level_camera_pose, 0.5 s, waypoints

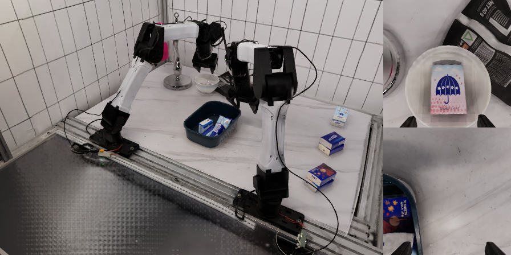R 209 593 929, 25 96 11, 78 -13 -61, 67. L 71 596 1257, 11 91 41, 96 1 -28, 57. Camera 718, 0 59 81, 100 -1 0
R552648482525596511578487439067 L518649564511591541596501472057

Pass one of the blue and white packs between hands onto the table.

R529647473525597497573479435068 L518649564511591541596501472058
